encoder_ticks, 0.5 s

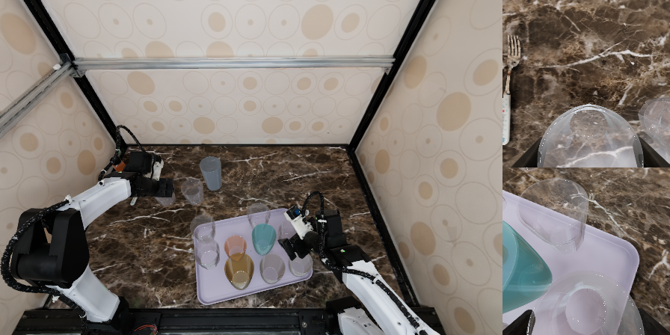R joints 12 54 24 -18 -19 -20, 247 -199 86, 55 45 -70, 63 -78 -2, 93. L joints -2 102 69 -28 0 0, 431 280 85, 50 -3 -87, -5 -100 0, 84. Camera -61 -58 798, 64 -1 -77, -1 -100 1
2183,2667,2322,1843,1828,1823,93,2021,3204,2831,1734,2045,2043,84

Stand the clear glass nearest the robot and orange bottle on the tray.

2187,2632,2517,1630,1834,1830,93,2009,3111,2916,1537,2049,2052,80
